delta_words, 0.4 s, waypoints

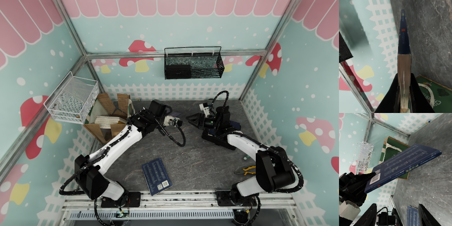R 111 652 488, -91 21 35, 31 91 27, 56. L -32 620 491, 26 65 72, -17 76 -63, 9. Camera 890, 0 77 64, 100 0 0

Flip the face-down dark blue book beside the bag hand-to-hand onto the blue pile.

R right 21 down 36 near 9 tipaway 42 ccw 3 tipright 15 open 1 L left 1 down 29 near 1 tipnear 24 cw 10 tipleft 14 close 9
